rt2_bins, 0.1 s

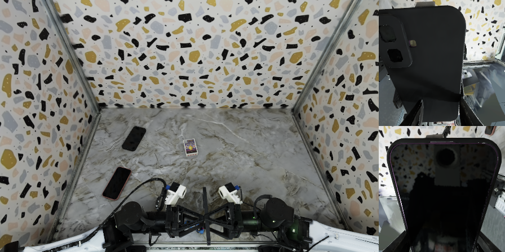R 49 -3 247, 0 100 -4, -2 -4 -100, 74. L 47 24 259, -1 -100 9, -2 9 100, 42. Camera -138 62 889, 65 -1 -76, 0 -100 1

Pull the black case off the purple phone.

0 128 128 128 128 128 128 78 128 128 128 128 128 128 140
